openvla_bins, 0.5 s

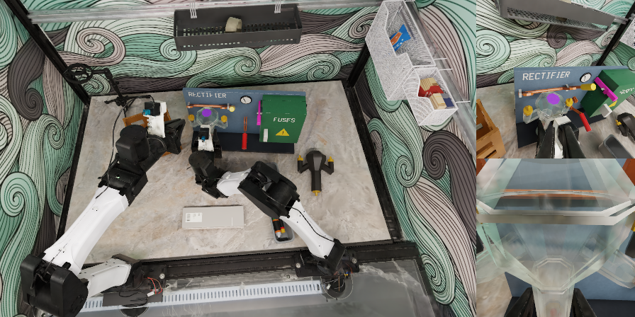R -103 -94 1041, 5 -86 51, 100 4 -3, 34. L -166 -101 827, 46 -64 61, 88 24 -41, 10. Camera 992, -1 -46 -89

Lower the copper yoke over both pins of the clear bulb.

128 128 128 128 129 128 62 170 99 120 106 100 112 24
